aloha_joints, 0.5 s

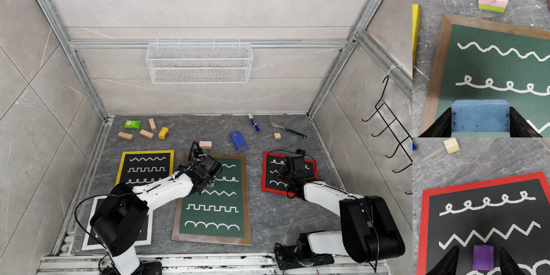R joints 2 76 26 1 18 24, 317 -348 56, 61 -29 -73, -47 -88 -4, 49. L joints -49 100 65 -28 -20 -42, 316 37 88, 53 -9 -84, -4 -100 8, 60. Camera -111 69 898, 62 -7 -78, -11 -99 1
[-0.851, 1.752, 1.126, -0.481, -0.354, -0.737, 0.64, 0.031, 1.331, 0.446, 0.012, 0.306, 0.421, 0.53]

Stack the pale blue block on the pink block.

[-0.742, 1.974, 1.452, -0.541, -0.286, -0.572, 0.47, 0.031, 1.331, 0.446, 0.012, 0.306, 0.421, 0.53]
